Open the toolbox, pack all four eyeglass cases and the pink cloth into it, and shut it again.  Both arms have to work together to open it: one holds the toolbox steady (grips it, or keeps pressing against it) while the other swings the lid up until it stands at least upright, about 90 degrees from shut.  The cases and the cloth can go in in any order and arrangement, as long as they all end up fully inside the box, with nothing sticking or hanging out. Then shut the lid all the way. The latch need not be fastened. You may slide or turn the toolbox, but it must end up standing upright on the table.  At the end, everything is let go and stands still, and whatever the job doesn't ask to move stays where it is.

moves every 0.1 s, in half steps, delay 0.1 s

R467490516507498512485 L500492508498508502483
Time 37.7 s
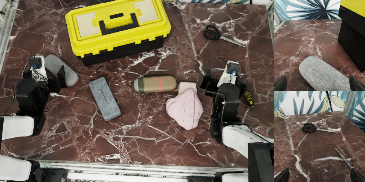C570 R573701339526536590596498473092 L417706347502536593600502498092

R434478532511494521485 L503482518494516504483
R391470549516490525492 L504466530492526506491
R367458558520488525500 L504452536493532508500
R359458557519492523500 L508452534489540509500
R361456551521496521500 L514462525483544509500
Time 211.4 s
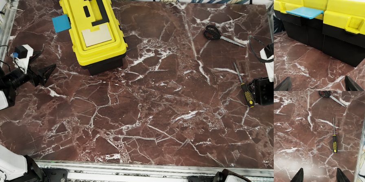C570 R582664312492587548598499518052 L416700352564528571575496434082

L500470500512498503500
L500472498512498503500
L500476498510498501500
L498486500
L498496500
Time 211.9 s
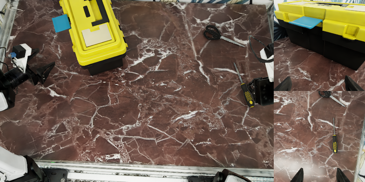C570 R582664312492587548598499518052 L416696352564524573576500434082

hold
hold
hold
hold
hold
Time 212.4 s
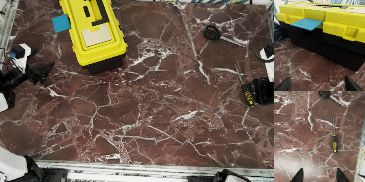C570 R582664312492587548598499518052 L416696352563524574576500435082

hold
hold
hold
hold
hold
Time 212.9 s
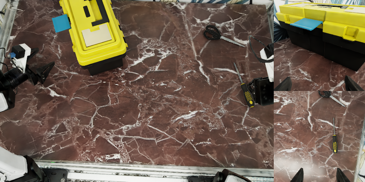C570 R582664312492587548598499518052 L416696352563524574576500435082

hold
hold
hold
hold
hold
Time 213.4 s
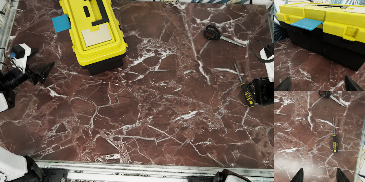C570 R582664312492587548598499518052 L416696352563524574576500435082

done
